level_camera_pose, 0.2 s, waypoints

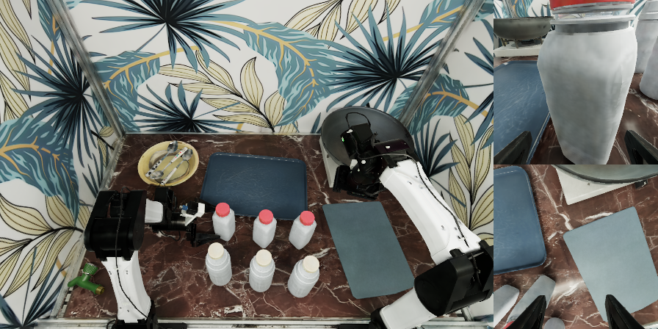R 292 669 429, 8 96 28, 96 0 -27, 58. L -90 827 406, 99 14 4, 4 5 -100, 91. Camera 884, 1 79 61, 100 -1 0
R573667357508596528596500473058 L477707352599514504504505400091

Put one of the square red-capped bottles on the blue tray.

L480708350599512499499502400091
